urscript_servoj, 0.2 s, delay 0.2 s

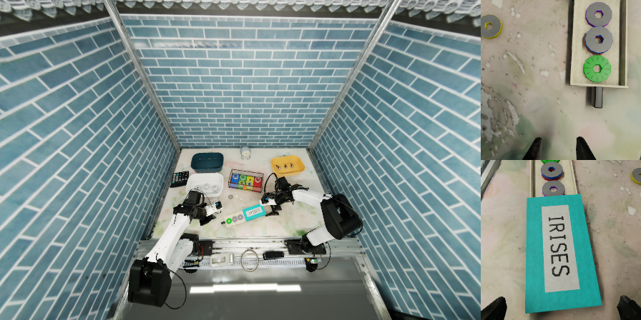R joints 22 90 43 -32 -43 -77, 204 -97 51, -13 69 -71, 97 22 3, 93. L joints -7 53 28 -50 28 59, 156 207 68, 19 -49 -85, -94 -35 -1, 29. Camera -107 61 891, 63 -1 -77, -1 -100 1
servoj([0.3829, 1.5735, 0.7565, -0.5655, -0.7509, -1.3501]) # right
rq_move(1) # right
servoj([-0.1240, 0.9172, 0.4913, -0.8664, 0.4851, 1.0227]) # left
rq_move(176) # left

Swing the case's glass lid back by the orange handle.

servoj([0.4095, 1.4553, 0.6493, -0.3459, -0.7192, -1.0513]) # right
rq_move(0) # right
servoj([0.0051, 1.1467, 0.7409, -1.0177, 0.4526, 1.2745]) # left
rq_move(173) # left
